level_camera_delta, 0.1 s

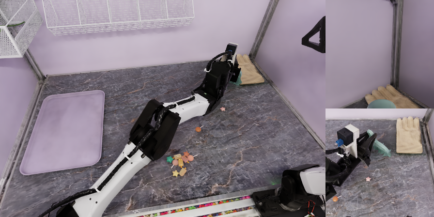R 339 214 391, -12 64 76, 99 0 16, 47. L 269 429 645, 46 -15 87, 88 0 -47, 19. Camera 628, 0 75 66, 100 0 0

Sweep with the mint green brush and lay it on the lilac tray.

R500500500500500500501 L502524500496501502481
